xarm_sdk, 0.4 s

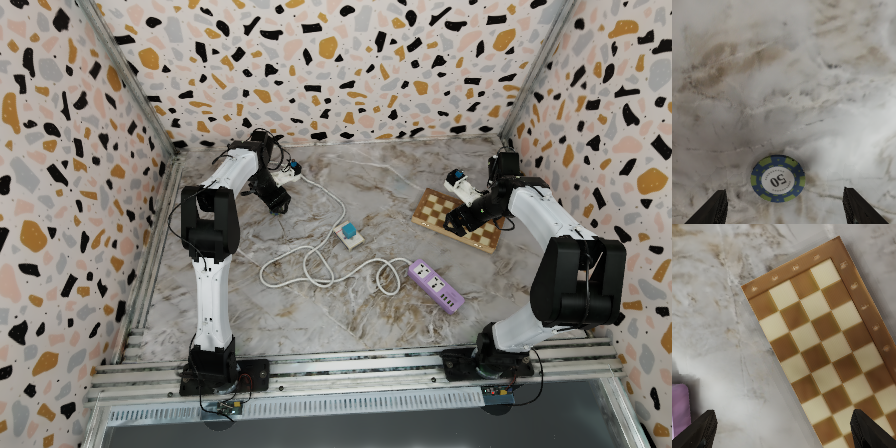R 343 -296 110, 36 23 -90, 53 -85 -1, 88. L 477 203 37, 11 -14 -98, -77 -63 1, 72. Camera -155 40 879, 54 -1 -84, -5 -100 -2
right.set_servo_cartesian([342.5, -296.3, 109.6, -179.5, -25.4, 31.5])
right.set_gripper_position(785)
left.set_servo_cartesian([477.0, 203.0, 37.0, 179.5, -10.1, -50.5])
left.set_gripper_position(645)

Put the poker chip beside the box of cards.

right.set_servo_cartesian([342.3, -296.2, 109.5, -179.5, -25.4, 31.5])
right.set_gripper_position(784)
left.set_servo_cartesian([474.7, 210.7, 29.8, 179.8, -9.0, -50.4])
left.set_gripper_position(649)
